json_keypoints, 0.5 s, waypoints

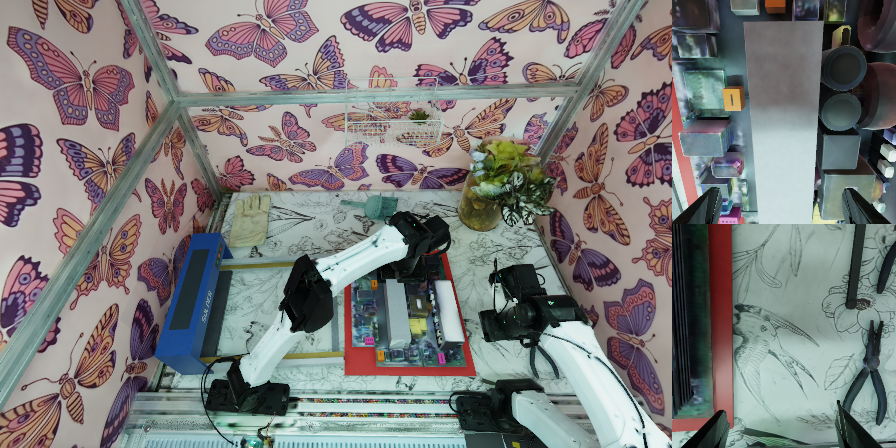R 170 -304 111, 27 -9 -96, 11 -99 12, 68. L 284 -62 125, 15 1 -99, 6 -100 -1, 74. Camera -154 45 885, 63 7 -77, 7 -100 -4
{"right": {"points": [137.2, -293.2, 226.6, 164.8, -260.2, 106.1, 174.2, -347.3, 116.8]}, "left": {"points": [266.8, -63.8, 243.9, 286.9, -109.0, 124.9, 281.6, -15.1, 125.5]}}

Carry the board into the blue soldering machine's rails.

{"right": {"points": [95.5, -224.3, 237.4, 168.0, -175.3, 142.8, 172.7, -269.5, 144.6]}, "left": {"points": [267.0, -63.8, 244.0, 286.9, -108.9, 124.9, 281.6, -15.2, 125.6]}}
